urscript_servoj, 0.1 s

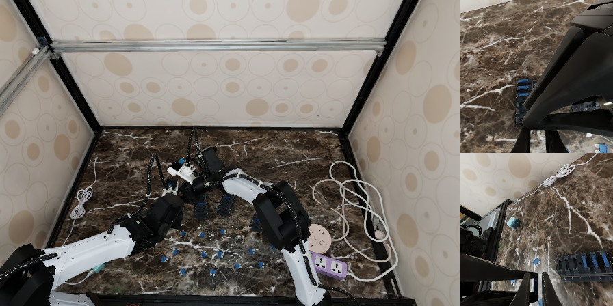R joints 36 126 92 -17 -56 -7, 341 109 129, -20 88 -42, 82 -8 -56, 13. L joints -44 84 44 -11 -29 -19, 318 115 117, 75 -4 -67, -17 -98 -14, 15. Camera -100 -74 929, 62 -1 -79, -2 -100 -1
servoj([0.6250, 2.1913, 1.6043, -0.2938, -0.9822, -0.1295]) # right
rq_move(220) # right
servoj([-0.7610, 1.4663, 0.7757, -0.1833, -0.5102, -0.3378]) # left
rq_move(214) # left

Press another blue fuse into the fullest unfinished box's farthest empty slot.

servoj([0.6237, 2.1897, 1.5942, -0.2748, -0.9879, -0.1225]) # right
rq_move(249) # right
rq_move(231) # left
